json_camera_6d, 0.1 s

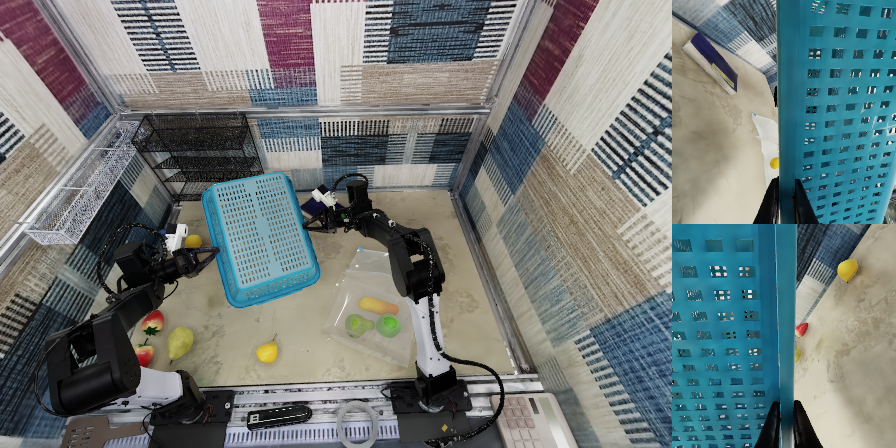R -88 7 883, -97 23 -8, -3 22 97, 10. L -331 78 797, 87 -36 33, 24 -28 -93, 10. Camera 883, -2 -62 -79
{"right": {"position": [-0.088, 0.007, 0.883], "rotation": [-0.243, -0.948, 0.208, -0.027, 0.221, 0.975], "gripper": 0.010}, "left": {"position": [-0.331, 0.078, 0.797], "rotation": [-0.432, -0.888, 0.155, 0.240, -0.279, -0.930], "gripper": 0.010}}

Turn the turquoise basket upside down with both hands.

{"right": {"position": [-0.089, -0.008, 0.854], "rotation": [-0.260, -0.767, 0.587, 0.054, 0.596, 0.801], "gripper": 0.005}, "left": {"position": [-0.333, 0.068, 0.791], "rotation": [-0.487, -0.684, 0.543, 0.025, -0.633, -0.774], "gripper": 0.004}}
